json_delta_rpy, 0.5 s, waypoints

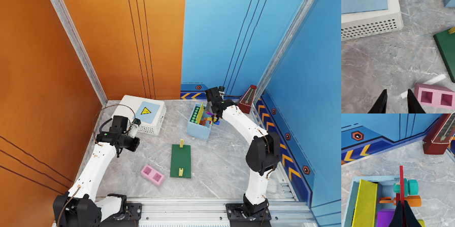R 499 -203 213, 68 -29 -68, -37 -93 2, 5. L 280 248 180, 44 -21 -88, -42 -91 1, 31. Camera -127 61 900, 64 0 -77, 0 -100 0

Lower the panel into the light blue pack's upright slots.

{"right": {"position": {"x": 4.7, "y": 2.6, "z": -44.6}, "rotation": {"roll": 0.8, "pitch": 0.7, "yaw": 0.4}, "grip": 0.00}, "left": {"position": {"x": -0.1, "y": 0.2, "z": -0.1}, "rotation": {"roll": 0.1, "pitch": 0.1, "yaw": 0.0}, "grip": 0.34}}
